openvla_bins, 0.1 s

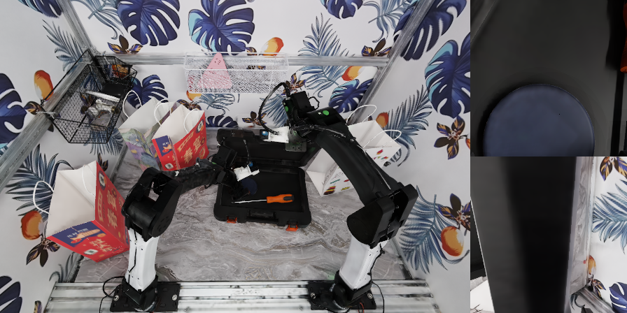R 196 -59 759, 3 9 100, 6 -99 9, 43. L 38 119 875, 60 35 72, 30 74 -61, 93. Camera 808, 2 -63 -78

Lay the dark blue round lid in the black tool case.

128 128 128 128 128 128 105 112 136 117 125 115 116 238
